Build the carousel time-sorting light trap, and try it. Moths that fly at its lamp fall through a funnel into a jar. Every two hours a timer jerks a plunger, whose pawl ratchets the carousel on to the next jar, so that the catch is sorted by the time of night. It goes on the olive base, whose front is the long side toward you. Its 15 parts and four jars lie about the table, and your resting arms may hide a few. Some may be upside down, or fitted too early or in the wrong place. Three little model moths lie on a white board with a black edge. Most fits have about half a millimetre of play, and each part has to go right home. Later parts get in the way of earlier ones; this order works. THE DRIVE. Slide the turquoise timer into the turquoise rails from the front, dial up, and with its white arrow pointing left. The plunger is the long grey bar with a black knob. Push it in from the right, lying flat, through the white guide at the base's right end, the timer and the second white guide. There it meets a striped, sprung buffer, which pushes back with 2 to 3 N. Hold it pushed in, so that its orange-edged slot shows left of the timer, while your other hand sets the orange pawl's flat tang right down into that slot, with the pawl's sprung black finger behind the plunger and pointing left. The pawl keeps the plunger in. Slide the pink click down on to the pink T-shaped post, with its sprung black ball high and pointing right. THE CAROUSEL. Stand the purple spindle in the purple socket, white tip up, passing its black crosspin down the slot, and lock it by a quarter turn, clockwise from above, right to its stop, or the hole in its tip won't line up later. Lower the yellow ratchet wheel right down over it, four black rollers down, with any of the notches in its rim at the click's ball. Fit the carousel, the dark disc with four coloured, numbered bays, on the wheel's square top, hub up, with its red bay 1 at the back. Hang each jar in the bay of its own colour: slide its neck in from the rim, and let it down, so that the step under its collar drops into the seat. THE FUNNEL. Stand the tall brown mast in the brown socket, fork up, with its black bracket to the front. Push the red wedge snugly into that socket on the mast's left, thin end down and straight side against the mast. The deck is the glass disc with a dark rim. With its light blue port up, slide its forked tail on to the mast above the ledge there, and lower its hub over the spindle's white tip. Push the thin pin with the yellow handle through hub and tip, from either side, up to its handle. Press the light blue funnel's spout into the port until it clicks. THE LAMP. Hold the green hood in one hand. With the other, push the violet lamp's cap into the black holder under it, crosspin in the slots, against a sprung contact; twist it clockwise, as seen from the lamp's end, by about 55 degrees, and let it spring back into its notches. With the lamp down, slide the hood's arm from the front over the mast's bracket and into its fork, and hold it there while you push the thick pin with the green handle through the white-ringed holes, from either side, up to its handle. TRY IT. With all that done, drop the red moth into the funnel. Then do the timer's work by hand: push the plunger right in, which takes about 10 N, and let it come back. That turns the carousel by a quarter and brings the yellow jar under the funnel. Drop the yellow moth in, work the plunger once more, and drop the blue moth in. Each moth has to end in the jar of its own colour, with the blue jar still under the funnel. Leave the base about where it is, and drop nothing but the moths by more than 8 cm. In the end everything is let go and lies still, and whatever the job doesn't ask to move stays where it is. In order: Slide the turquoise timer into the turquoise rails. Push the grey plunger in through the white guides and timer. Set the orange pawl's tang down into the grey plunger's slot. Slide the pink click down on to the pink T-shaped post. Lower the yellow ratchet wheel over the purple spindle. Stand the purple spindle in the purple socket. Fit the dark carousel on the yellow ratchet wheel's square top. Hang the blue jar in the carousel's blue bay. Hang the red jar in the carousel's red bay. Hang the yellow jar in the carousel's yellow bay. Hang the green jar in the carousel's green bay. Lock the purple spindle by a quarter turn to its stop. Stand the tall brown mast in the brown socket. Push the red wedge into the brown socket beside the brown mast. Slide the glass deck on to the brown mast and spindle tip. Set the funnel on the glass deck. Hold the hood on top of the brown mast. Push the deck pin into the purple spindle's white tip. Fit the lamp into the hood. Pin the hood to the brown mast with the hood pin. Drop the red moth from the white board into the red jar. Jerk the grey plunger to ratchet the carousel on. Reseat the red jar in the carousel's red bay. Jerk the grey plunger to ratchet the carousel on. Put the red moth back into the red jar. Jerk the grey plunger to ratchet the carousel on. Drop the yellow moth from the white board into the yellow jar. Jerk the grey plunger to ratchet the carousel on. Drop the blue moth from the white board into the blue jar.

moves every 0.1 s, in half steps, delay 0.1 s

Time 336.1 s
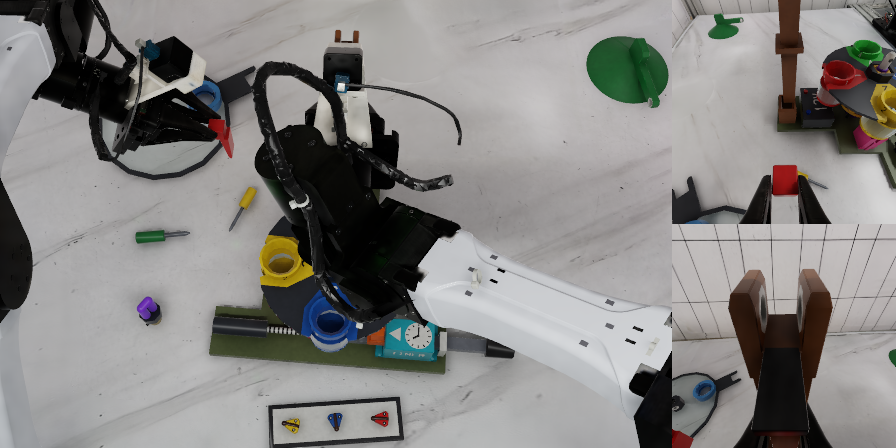C566 R507656357507528596600499493020 L471679359587548492491500400016

R500496500
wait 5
R502502502
R502504502502502500490
R502504500
R502506500
R504508501
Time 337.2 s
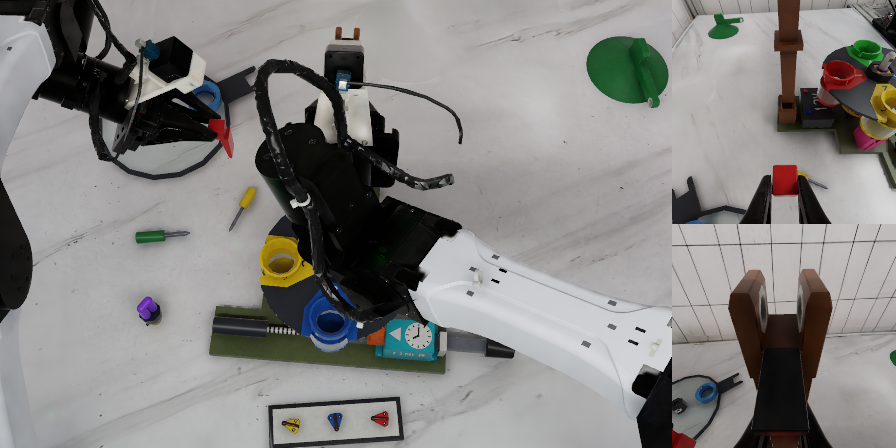C566 R506655357507527596600501493020 L471679359587548492491500400016

R504510501
R504512499
R504514499
R504514499502502498490
R506516499
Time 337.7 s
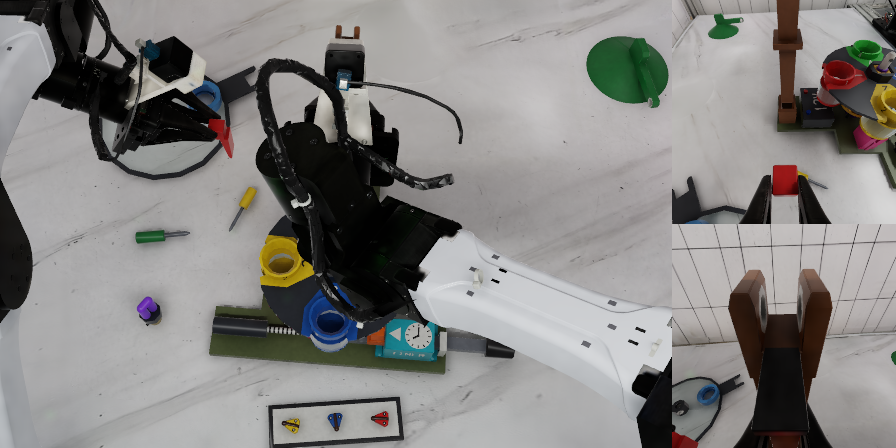C566 R506655358507526596600502493020 L471679359587548492491500400016

R506518499
R504516499
R500510502
R500508502
R500510502
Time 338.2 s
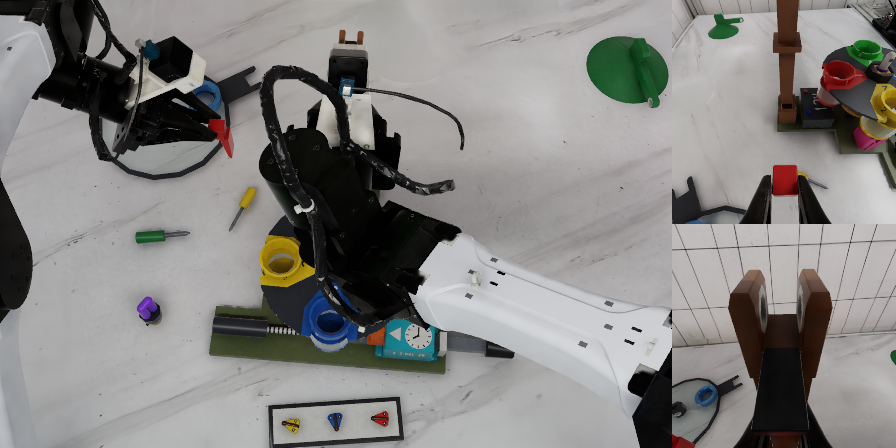C566 R507656357507525597600502492020 L471679359587548492491500400016

R500512500
R500516500
R500516500
R498518500
R496522501
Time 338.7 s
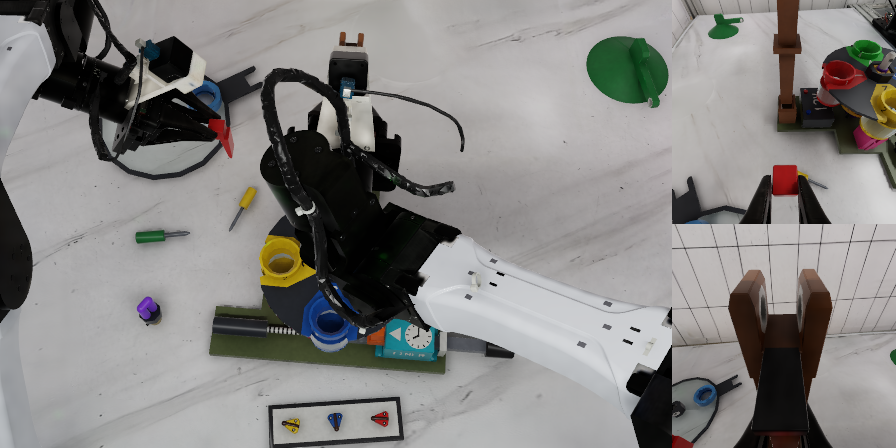C566 R507657357508525597600502492020 L471679359587548492491500400016

R496524501
R496528503
R496532503
R496534503
R497540505
